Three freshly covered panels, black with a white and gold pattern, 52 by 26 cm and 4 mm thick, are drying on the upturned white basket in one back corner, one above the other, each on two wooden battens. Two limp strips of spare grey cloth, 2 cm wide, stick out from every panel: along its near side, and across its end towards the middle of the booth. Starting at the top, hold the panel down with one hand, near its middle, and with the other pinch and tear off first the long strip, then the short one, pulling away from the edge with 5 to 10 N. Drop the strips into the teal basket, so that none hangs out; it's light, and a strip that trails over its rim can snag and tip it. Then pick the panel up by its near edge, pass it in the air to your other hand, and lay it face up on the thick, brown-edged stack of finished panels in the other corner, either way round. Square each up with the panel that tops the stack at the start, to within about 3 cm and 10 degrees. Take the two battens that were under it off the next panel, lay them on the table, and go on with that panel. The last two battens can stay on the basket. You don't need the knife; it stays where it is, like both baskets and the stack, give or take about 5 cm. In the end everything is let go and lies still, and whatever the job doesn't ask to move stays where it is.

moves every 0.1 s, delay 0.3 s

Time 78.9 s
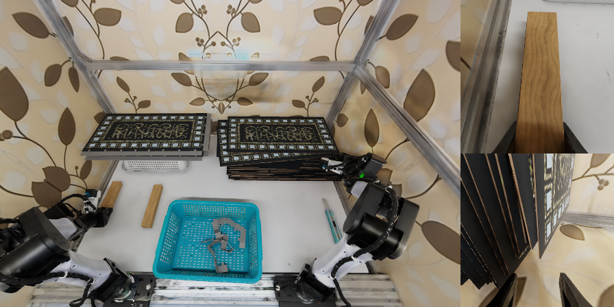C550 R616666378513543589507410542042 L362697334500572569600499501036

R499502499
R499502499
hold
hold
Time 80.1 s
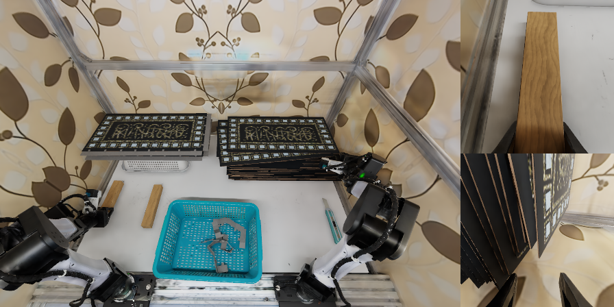C550 R616665378513543589506410542042 L362697334502571571600499498036

R503523516497495503500
R501523515497496503500
R500519516498497503500
R498517516498497503500
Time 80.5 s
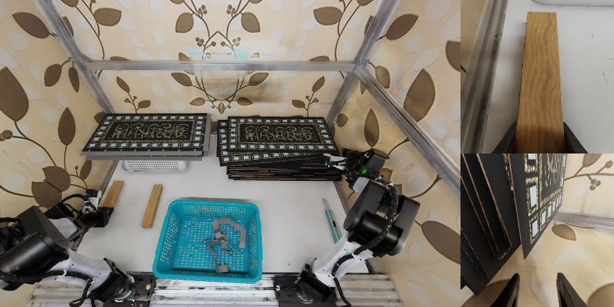C550 R619662382513540591503408540037 L362697334502571571600499498036

R498517516498498503500
R497518516497498503500
R495519517497498503500
R494520518497498504500
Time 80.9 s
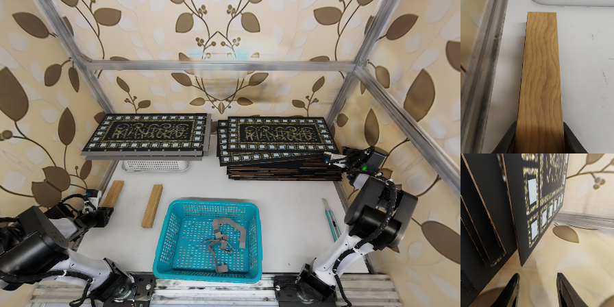C550 R621663386512540591503408540037 L362697334502571571600499498036

R494520517497499504500
R495521516496499504500
R495520513496500504500
R495520510496500504500
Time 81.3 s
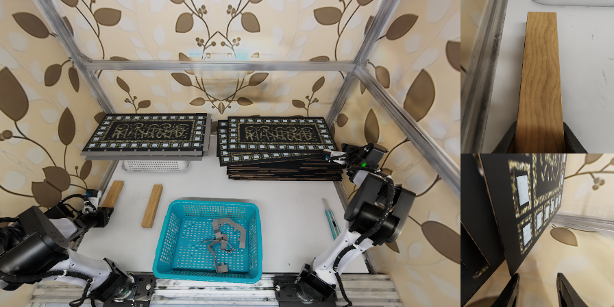C550 R622663391511539591502408539037 L362697334502571571600499498036

R495520506497500504500
R495521505497500504500
R495521505497500503500
R495521505497500503500
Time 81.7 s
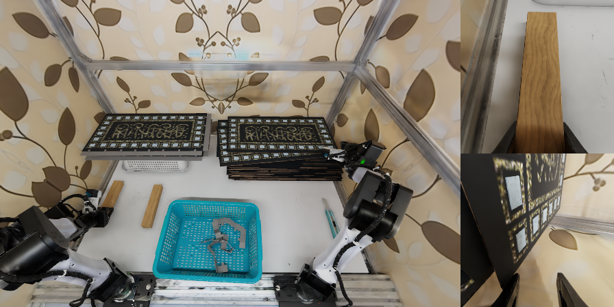C550 R622663393511540591502408540037 L362697334502571571600499498036

R495520505497500503500
R495517504497499503500
R495517501497499503500
R496517500496500503500
R496517499496500503500
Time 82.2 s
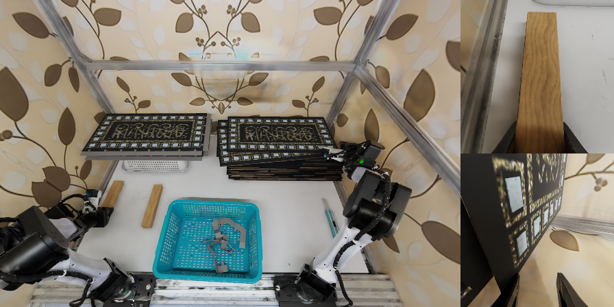C550 R622664394511539591502408539037 L362697334502571571600499498036

R496517498496500503500
R496516498496500503500
R496516497495500503500
R496516497495500503500
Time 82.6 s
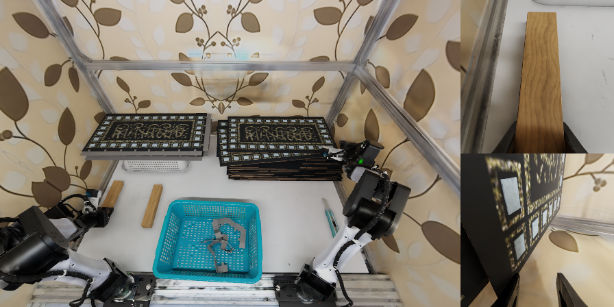C550 R622664395511538592502408538037 L362697334502571571600499498036

R496515496495500503500
R497514497496500502500
R497514497496500502500
R496514497496499502500
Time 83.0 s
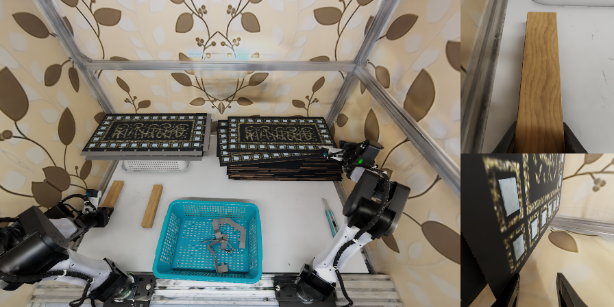C550 R622664395511538592502407538036 L362697334502571571600499499036

R497514497496500502500
R497514497496500502500
R497514497496500502500
R497514497496500502500
R496514497496499502500
R496514497496499502500
R497514497496500502500
R497514495496500502500
R496514494496500502500
R496514489496500502500
R496513484496500502500
R495513478495500503506
R495513473494499503506
R496515471493499504507
R497518471493499504500
R497521475493499504500
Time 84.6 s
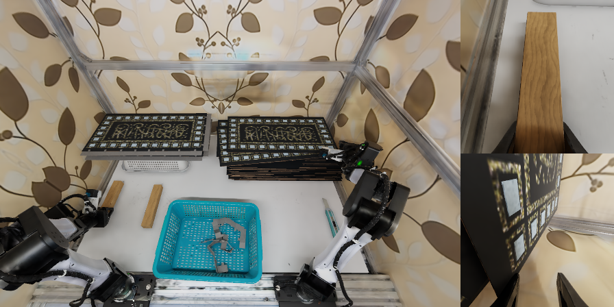C550 R621664395511536593501407536039 L362697334502571571600499499036

R498524477492500505500
R500525480492500505500
R500526481491500505500
R500526481491500505500
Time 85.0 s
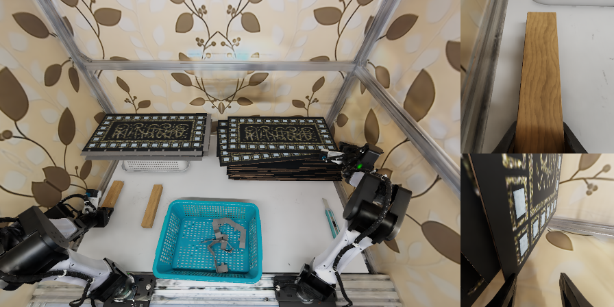C550 R619663392510534593500406534043 L362697334502571571600499499036

R500526481491500505500
R500526481491500505500
R500526481490501506500
R500526481490501506500
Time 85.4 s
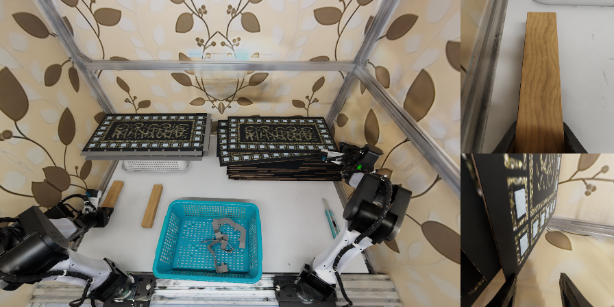C550 R619663392510533594499406534043 L362697334502571571600499499036

R501526481490501506500
R500526481490501506500
R500526481490501506500
R500526481490501506500
R500526481490501506500
R500526481490501506500
R500526481490501506500
R500526481490501506500
R500500500500500500500
hold
R502501499
R503501498
R503501494498501501500
R504500491497501502500
R504499484495501503500
R505498476492502505500
R504498473491502505500
R503498473491501505500
R504499478494501504500
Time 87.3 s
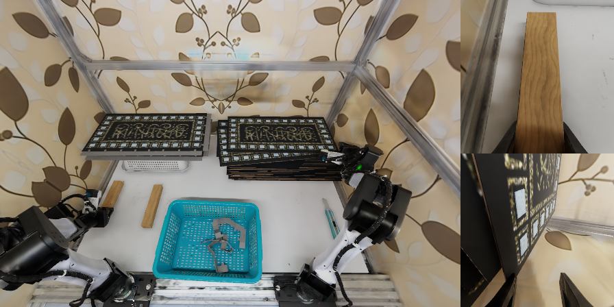C550 R619663391510534594499406534043 L362697334502571571600499499036

R506490485
R506486491502500498500
R506489491502500498500
R506493492502500497500
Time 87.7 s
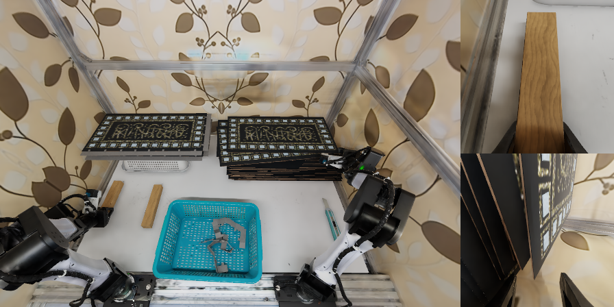C550 R618668386508544589506410544044 L362697334502571571600499499036

R506498492502500498500
R506502492502500498500
R506505492
R506506493
R507507493
R506507493
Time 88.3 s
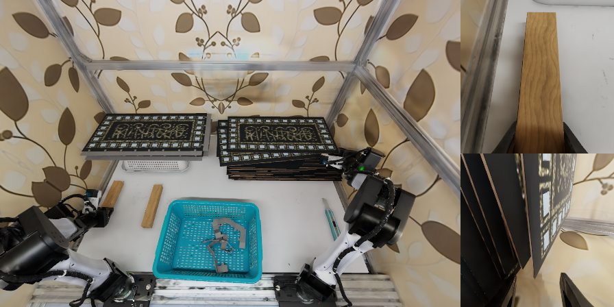C550 R618668386508543590506410542044 L362697334502571571600499499036

R505506492
R505506492
R505506491
R505506491
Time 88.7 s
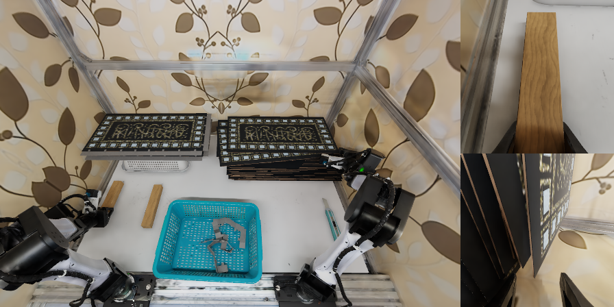C550 R619668387508541591505409541044 L362697334502571571600499499036

R504506492
R503506493
R502505494
R501505495
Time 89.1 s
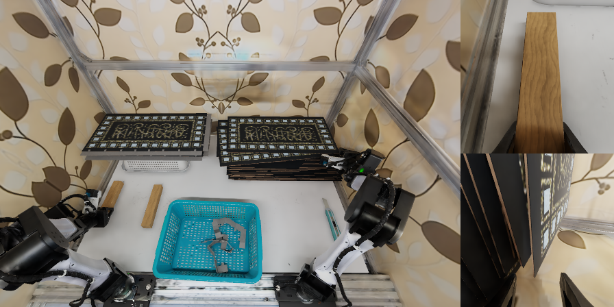C550 R619668386508540591504408540044 L362697334502571571600499499036

R501505495
R501505495
R500505496
R499504497
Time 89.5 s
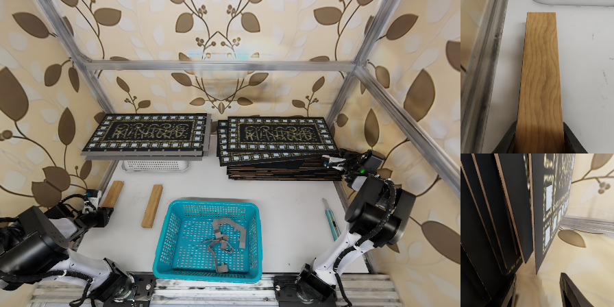C550 R620668386508540591503408540044 L362697334502571571600499499036

R499504497
R499504497
R499504497
R499504497
R499504497
R499504497
R499504497
R499504497
R499504498
R498504500
R497505503
R496505507
R496505511
R497506515
R497505519
R495503522
R492501523
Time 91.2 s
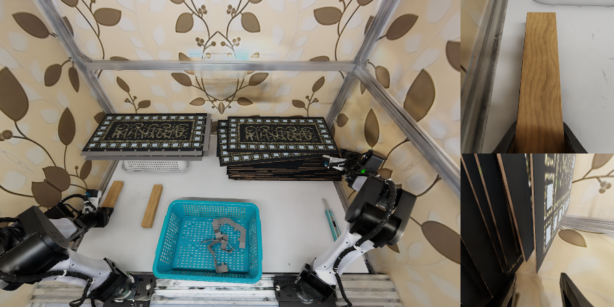C550 R620668386509541591504409541044 L362697334502571571600499499036

R489500524
R487499522
R486498520501497501500
R485498517502497502500
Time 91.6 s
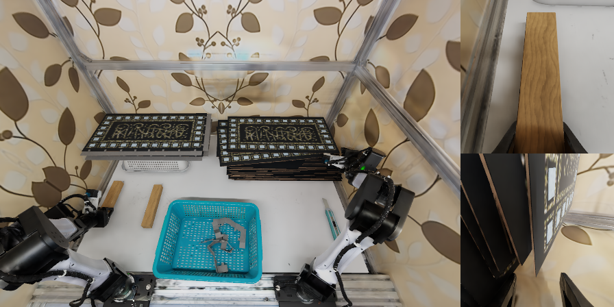C550 R623669388512543590505410542044 L362697334502571571600499499036

R485498516502496502500
R485498516503496502500
R485498516503496501500
R484498516503496501500
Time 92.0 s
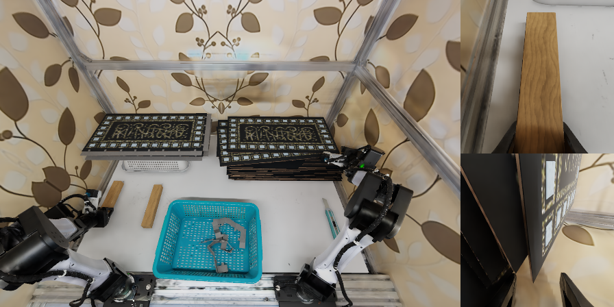C550 R624669390514544589505410543044 L362697334502571571600499499036

R484498516503496501500
R484498515503496501500
R485498514502496502500
R485498512502495502500
R486498510502495502500
R486498508501495502500
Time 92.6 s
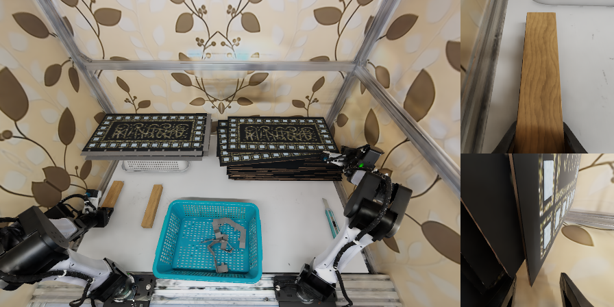C550 R623669391514543589505410543044 L362697334502571571600499499036

R486499508501495502500
R487498507501496502500
R487499507501496502500
R487499506501496502500
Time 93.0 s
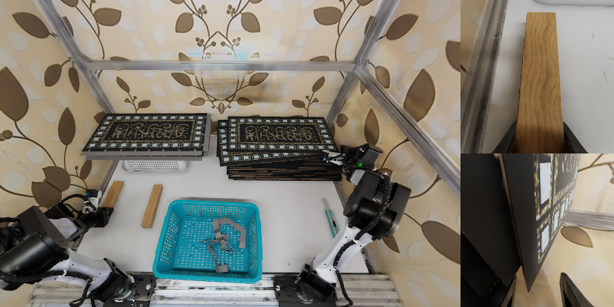C550 R623669392514543589505410543044 L362697334502571571600499499036

R487499506501496502500
R487499506501496502500
R487499506501496502500
R487499506501496502500
R487499506501496502500
R487499506501496502500
R487499506501496502500
R487499506501496501500
R487499506501496501500
R487499506501496502500
R487499506501496502500
R487499506501496501500
R487499506501496502492
R487499506501496502492
R488498506502496501495
R489496506502496501500
R489496506502496501500
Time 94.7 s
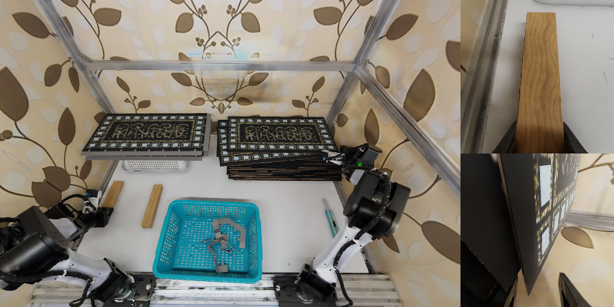C550 R623670392514543589506410543039 L362697334502571571600499499036

R490496505502496501500
R491496504502496501500
R492497503501497501500
R491497503501497501500
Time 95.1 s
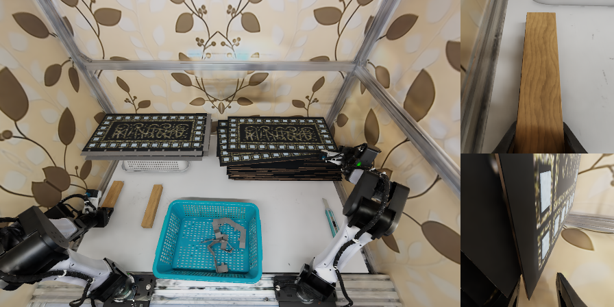C550 R622670393513543589505410543036 L362697334502571571600499499036

R491497503501497501500
R490497503501497501500
R490497503501497501500
R491498503501497501500
R492498502501497501500
R492498502501497501500
R492498502501497501500
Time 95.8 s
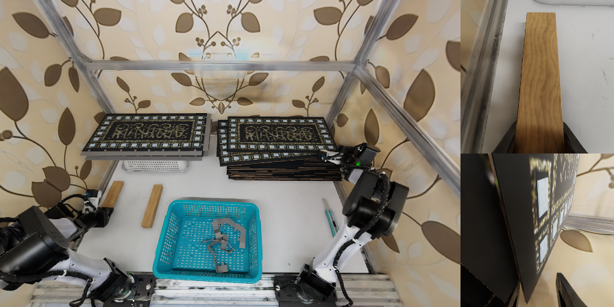C550 R621670393513543590505410542036 L362697334502571571600499499036

R492498502501497501500
R492498502501497501500
R492498502501497501500
R492498502501497501500
R492498502501497501500
R492498502501497501500
R492498502501497501500
R492498502501497501500
R492498502501497501500
R492498502501496501500
R492498502501494501500
R491498502501492501500
R491498502501489501500
R492498502501488501500
R493499501500489501500
R495499499501492501488
R496498498503494501488
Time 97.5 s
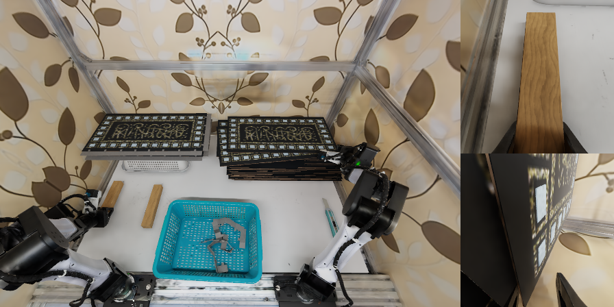C550 R620669394509542590504409542036 L362697334502571571600499499036

R497496499506495500480
R497492500508495499486
R497489501509496499482
R497488501509496500485
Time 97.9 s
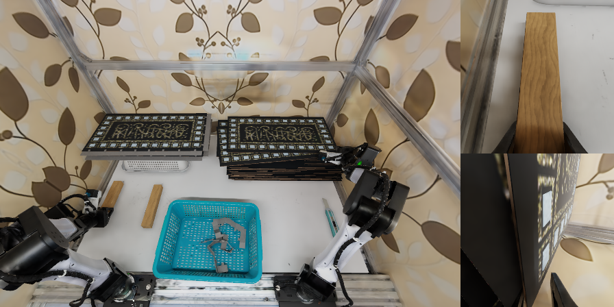C550 R620671394505543590503410543021 L362697334502571571600499499036

R497489501507497501486
R498489501506497501487
R497490501504497501487
R498490501504497501490
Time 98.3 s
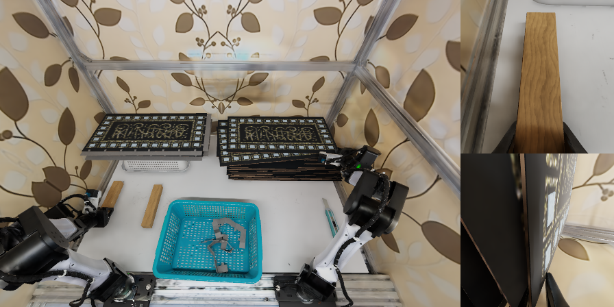C550 R619671394504538592501407538014 L362697334502571571600499499036

R498489500505497501490
R497489500505498501490
R498488498507498501490
R498488496509499501490
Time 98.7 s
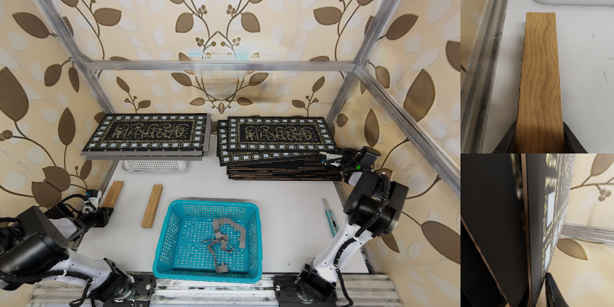C550 R619670394504536593501407536013 L362697334502571571600499499036

R498487495511499501490
R499487494512499501490
R499486494512499501490
R500487494511499501491
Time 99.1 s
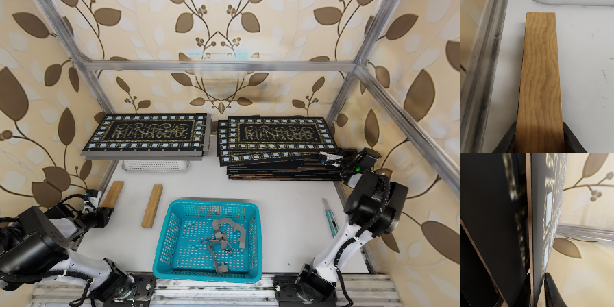C550 R619669394503530595500405530011 L362697334502571571600499499036

R502489494509500501493
R504494494506500501494
R505498495503501501495
R507500495
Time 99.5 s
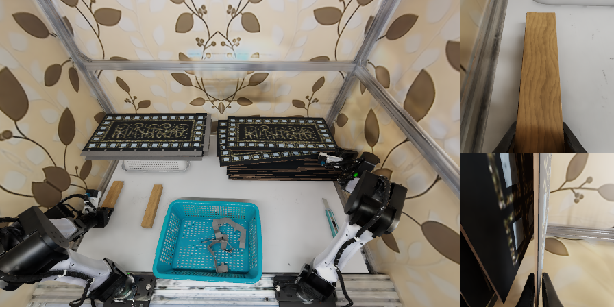C550 R618666393502519598499402519006 L362697334502571571600499499036

R507501495
R507500495
R507500495
R507500496
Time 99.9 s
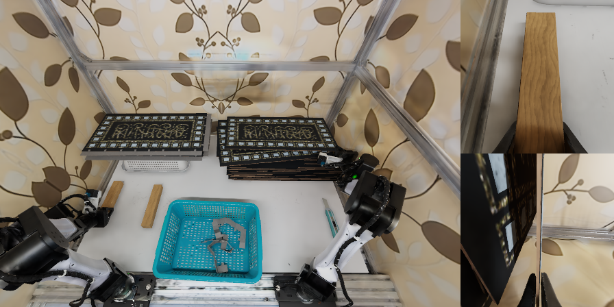C550 R617665393501515599499401515004 L362697334502571571600499499036

R506501496
R504501498
R503501498
R503501499
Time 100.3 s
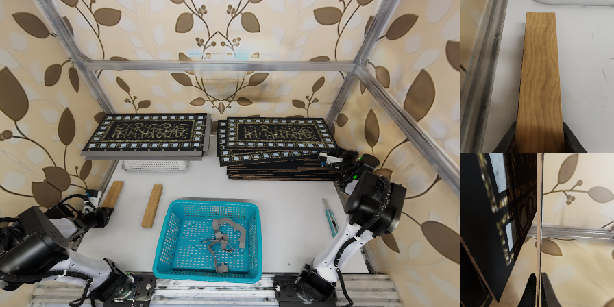C550 R617664392501514599499401514004 L362697334502571571600499499036

R503501499
R503501499
R503501499
R503501499
R503501499
R503501499
R503501499
R503501499
R502501499
R501501498500500501496
R498501498500498501496
R496501497501496501496
R493501497502495501496
R490500497503493501496
R488500498503492501497
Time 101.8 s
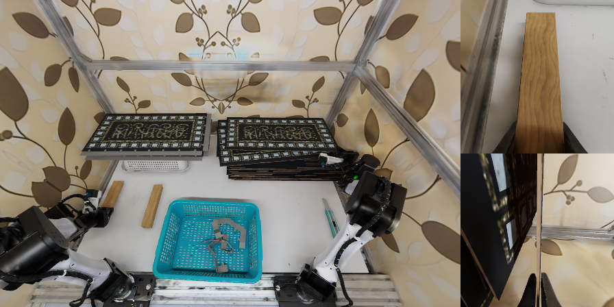C550 R617664392500514599499401514004 L362697334502571571600499499036

R487500499503490501497
R485500501503489500497
R483500502503488500497
R482500503503488500497
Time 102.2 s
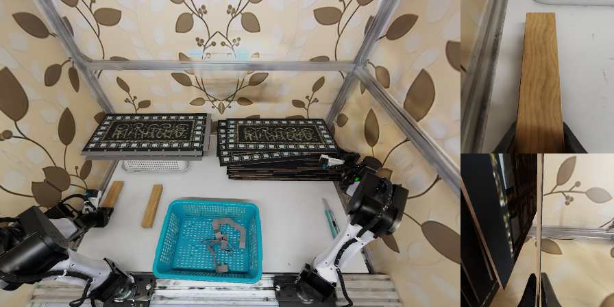C550 R617665390498513599500401513004 L362697334502571571600499499036

R482500503503488499497
R481500504503488499497
R481500505503488499497
R481500505502489499497
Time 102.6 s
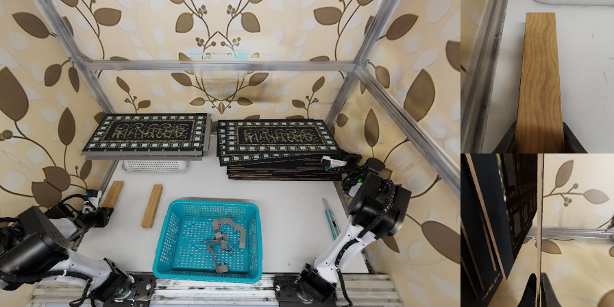C550 R618665389495513599500401513004 L362697334502571571600499499036

R481500506502489499497
R481500506502490499497
R481500506502490499497
R481500506502490500497
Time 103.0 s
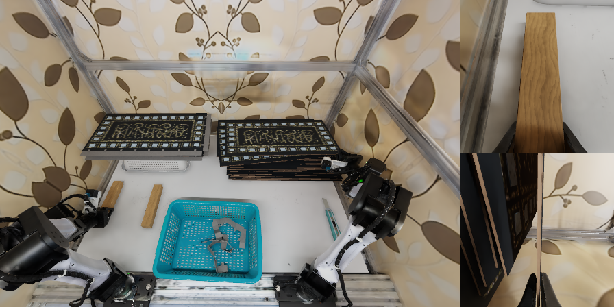C550 R618664388493513599500401513004 L362697334502571571600499499036

R482500505502491500497
R484499504501493500497
R487499504501495500497
R491498503501497500497
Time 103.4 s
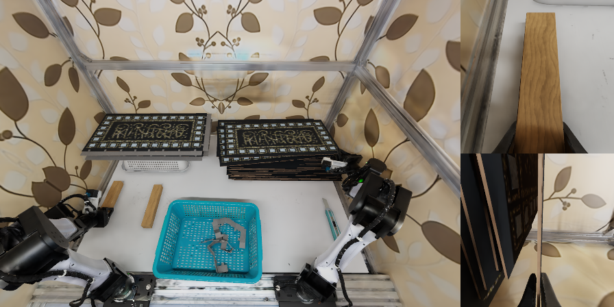C550 R617665389490512599499401512004 L362697334502571571600499499036

R496499502
R502499500
R504499500
R504499500
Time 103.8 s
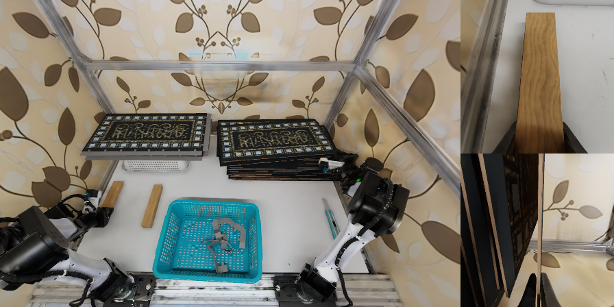C550 R613665390483511598499401511004 L362697334502571571600499499036

R504499500
R504499500
R504499500
R504499500
R504499500
R504499500
R504499500499502499514
R503500499
R504498499498503498506
R505494500499504494500
